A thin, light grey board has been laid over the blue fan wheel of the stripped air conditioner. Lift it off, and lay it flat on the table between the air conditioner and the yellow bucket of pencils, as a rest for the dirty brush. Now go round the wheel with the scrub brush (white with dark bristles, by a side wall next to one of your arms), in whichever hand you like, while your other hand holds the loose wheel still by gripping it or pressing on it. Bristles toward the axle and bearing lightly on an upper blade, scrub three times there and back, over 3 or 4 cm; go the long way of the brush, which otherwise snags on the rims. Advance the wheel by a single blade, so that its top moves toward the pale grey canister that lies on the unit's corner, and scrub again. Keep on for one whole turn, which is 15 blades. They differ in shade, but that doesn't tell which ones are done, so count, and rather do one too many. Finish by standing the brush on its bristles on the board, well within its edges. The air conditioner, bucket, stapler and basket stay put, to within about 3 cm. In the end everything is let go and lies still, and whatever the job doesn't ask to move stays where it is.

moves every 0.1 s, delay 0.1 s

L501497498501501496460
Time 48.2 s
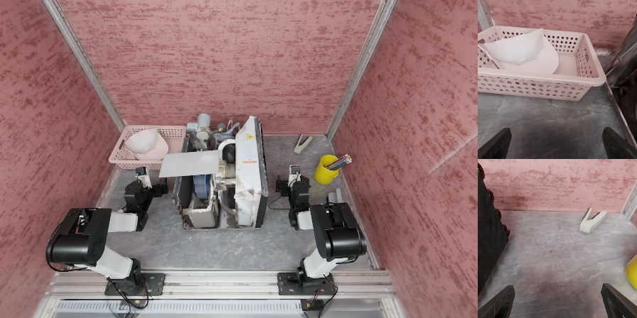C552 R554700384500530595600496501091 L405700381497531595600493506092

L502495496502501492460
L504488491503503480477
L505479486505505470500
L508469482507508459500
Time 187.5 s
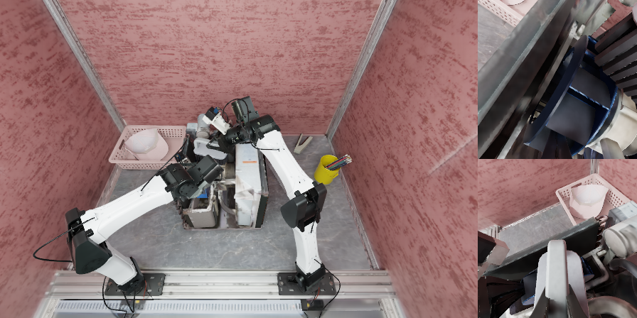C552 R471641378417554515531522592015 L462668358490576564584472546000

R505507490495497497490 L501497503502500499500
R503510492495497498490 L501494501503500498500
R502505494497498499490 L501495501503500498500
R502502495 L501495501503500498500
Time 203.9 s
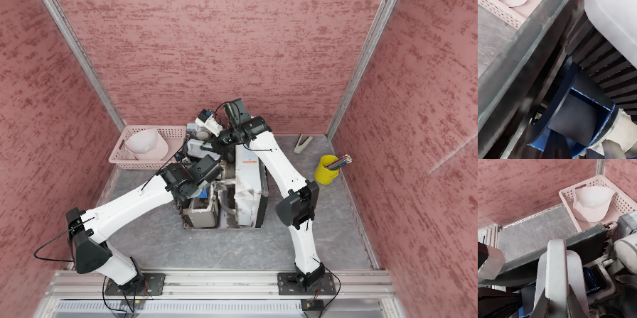C552 R463647378417555512528522593015 L462668358489576564585473546000

R527502489497501498490 L502507506
R535503485496501498490 L502507506
R519504489496501498490 L502507506
R498504494497500498490 L502507506
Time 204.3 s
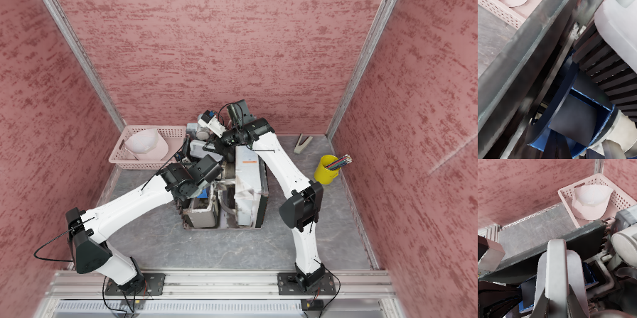C552 R470646377418555513531523592015 L462668358489576564585473546000

R480505499 L502507506
R471505502 L503507506
R488505498498499498490 L502507506
R510505493497500498490 L502507506
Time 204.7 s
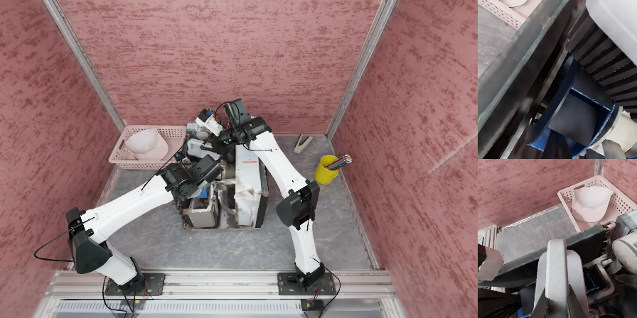C552 R464646378417555513529522593015 L462668358489576564585473546000

R527502488497501498490 L502507506
R536502484497501498490 L502507506
R520503489496500497490 L502507506
R498505495497499498490 L502507506
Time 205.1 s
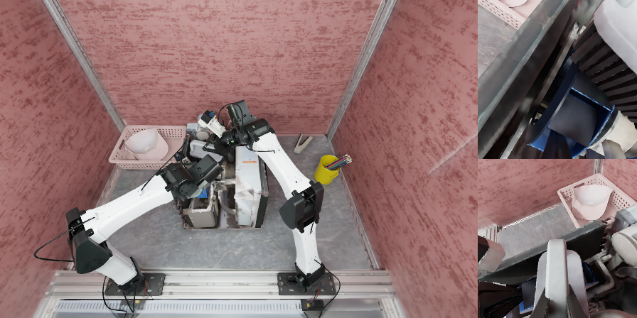C552 R468646377418555514531523592015 L462668358489576564585473546000

R480505500498498499490 L502507506
R472507503 L502507506
R488506498498499498490 L502507506
R509503492497500498490 L502507506
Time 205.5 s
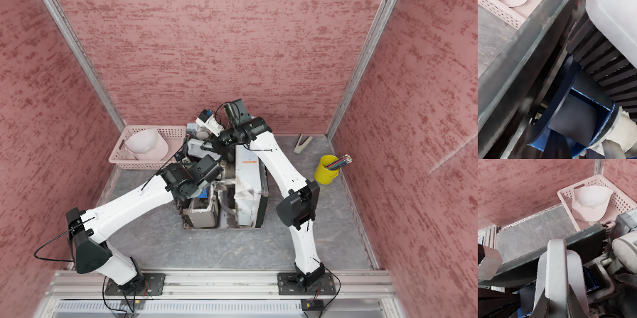C552 R463647379417555513529522593015 L462668358489576564585473546000

R526502488497501498490 L502507506
R534502483497500498490 L502507506
R529491487496500498490 L502507506
R519479492497499498490 L502507506
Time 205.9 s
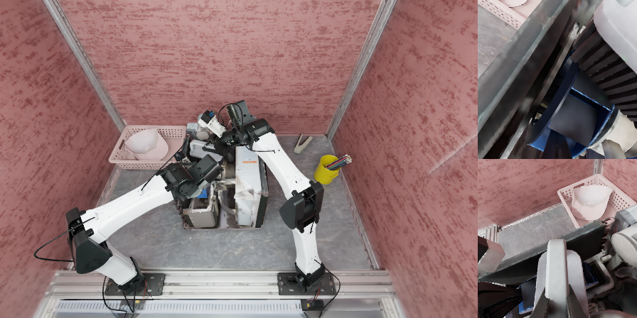C552 R468646377418555514531523592015 L462668358489576564585473546000

R508480494498498499490 L503503505501499499500
R503490492498497499490 L503500503502499498500
R504508490494497497490 L504497502503500497500
R503512493494497497490 L504495501503500497500
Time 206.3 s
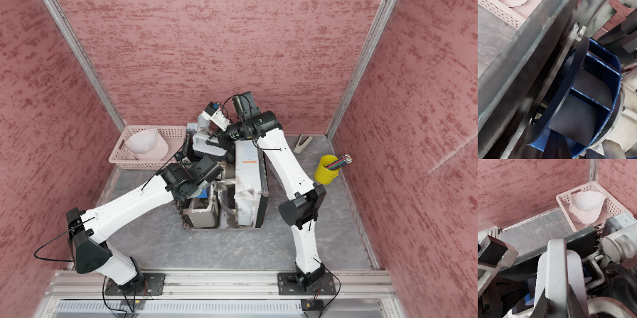C552 R471639377418555515531521593015 L462668358489576564585473546000

R502508495496498499490 L504495501503500497500
R502504495498498500490 L504495501503500497500
R501502496 L504495501503500497500
R502498497 L504495501503500497500
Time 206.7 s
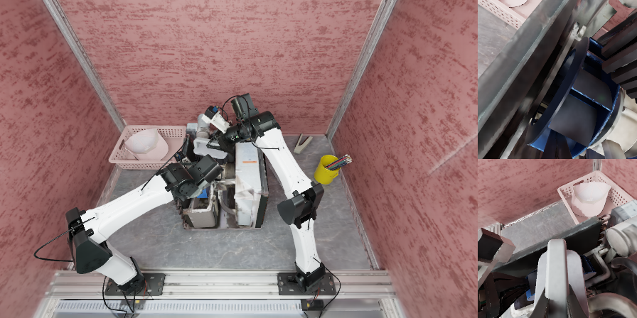C552 R471642377419557512531525592015 L462668358489576564585473546000

R502494497 L503495501503500497500
R502495497 L503496500502500497500
R501495497 L502498499
R501495498 L500499498
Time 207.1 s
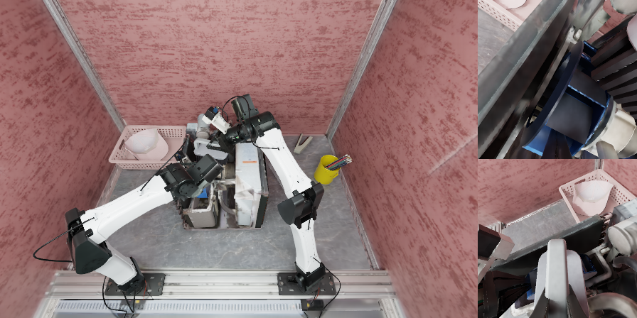C552 R471643376419557511530525592015 L463667359491575566584470546000

R500493498 L499500497
R500494499 L499500496
R500496500 L499500497
R500498500 L498500497
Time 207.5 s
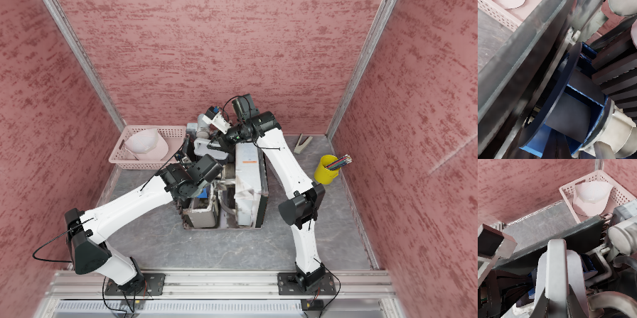C552 R472642376418557511530525592015 L463667359491574566583469546000

L498500497
L498500497
L498500497
L498500498
L498500499
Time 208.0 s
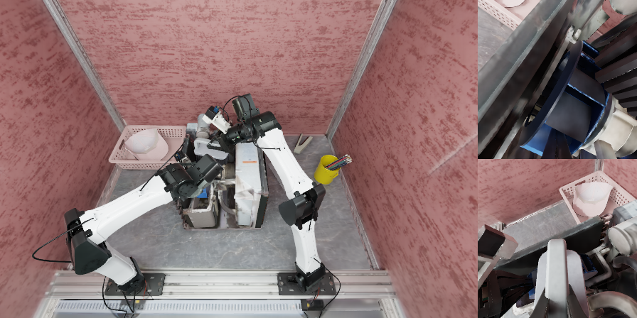C552 R472641376418557511530525592015 L463667359492575566583469546000

hold
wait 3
R499501500 L500497498501501500500
L500494495501502499500
L500491493502502498500
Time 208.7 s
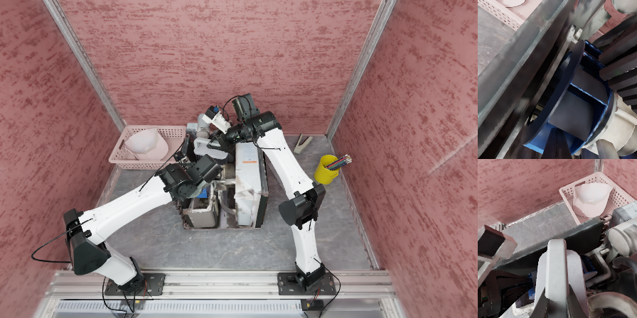C552 R472641376418556512530524592015 L462667358491575566583469546000

L500490491502503498500
L502492489502503498500
L502494488502504499500
L503504484500505501500
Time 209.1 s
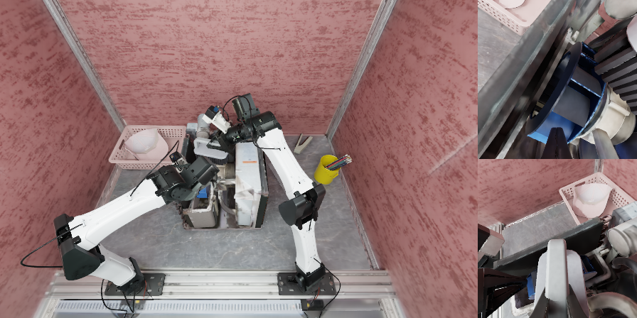C552 R472641376418556512530524592015 L462664355495574567583466543000

L502512481498506503500
L503522483496506506500
L503528486495505508500
L503523495496502507500
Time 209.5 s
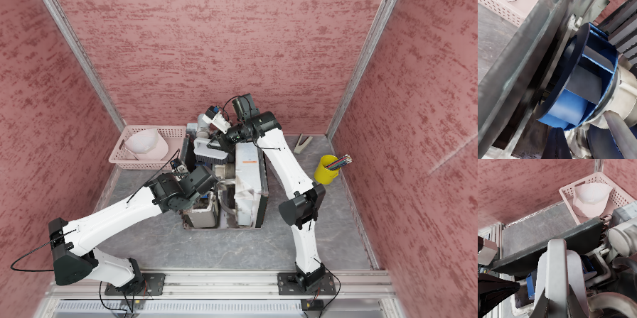C552 R472641376418556512530524592015 L461668349496575566587470540000

L504517503497500505500
L504512510498498504500
L504511513498497504500
L505504514500497502500
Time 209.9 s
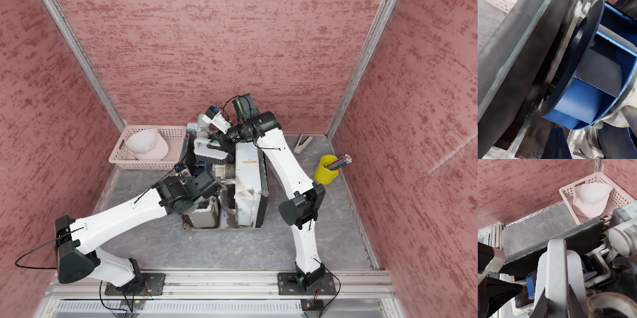C552 R472641376418556512530524592015 L462673348493577563589476540000

L503496517501497499500
L502488518503496497500
L503485519504496496500
L505485519504496496500
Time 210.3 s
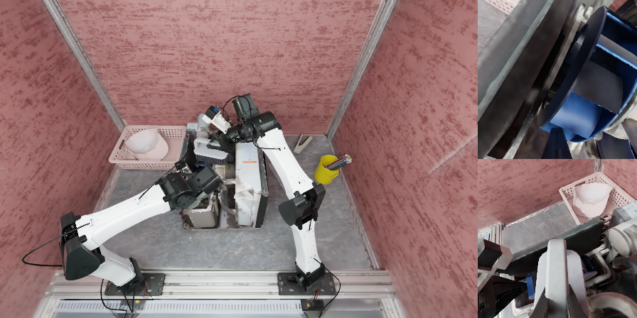C552 R472641376418556512530524592015 L461672352491577563587475542000

L505486520503496497500
L504492520502496498500
L503498519501496500500
L501506515500497502500
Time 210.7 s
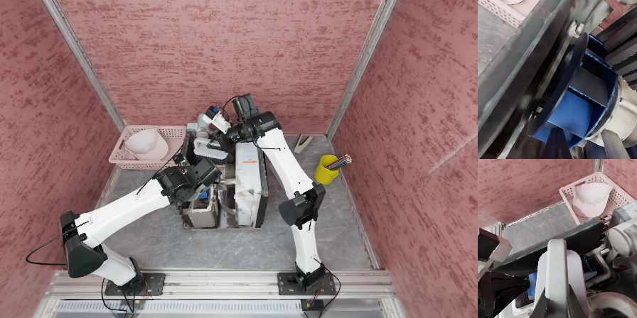C552 R472641376418556512530524592015 L462667356492576565584470545000

L502510512499498503500
L502509510499498502500
L502508509
L502506509
